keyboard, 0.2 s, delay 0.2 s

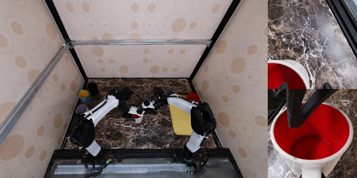R 79 745 383, -80 52 -29, -33 2 95, 15. L 15 712 328, 59 77 -26, -41 1 -91, 38. Camera 885, 1 77 63, 100 -1 0

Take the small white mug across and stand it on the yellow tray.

R> a2 r1 w7 i1 e2 x15 L> a20 r22 w18 i1 q7
